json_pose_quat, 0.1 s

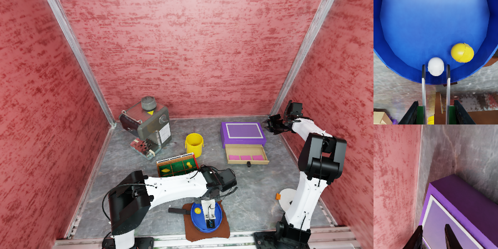R 536 -412 134, 67 23 -71, -67 -24 -71, 23. L 167 -14 81, 24 0 -97, -4 100 -1, 40. Camera -99 62 803, 70 -1 -71, -4 -100 -2
{"right": {"position": [0.536, -0.412, 0.134], "rotation": [0.309, -0.756, 0.532, -0.224], "gripper": 0.023}, "left": {"position": [0.167, -0.014, 0.081], "rotation": [0.118, -0.021, 0.993, -0.003], "gripper": 0.040}}

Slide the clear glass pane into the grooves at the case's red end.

{"right": {"rotation": [0.309, -0.757, 0.531, -0.224], "gripper": 0.024}, "left": {"position": [0.167, -0.015, 0.075], "rotation": [0.116, -0.020, 0.993, 0.004], "gripper": 0.039}}
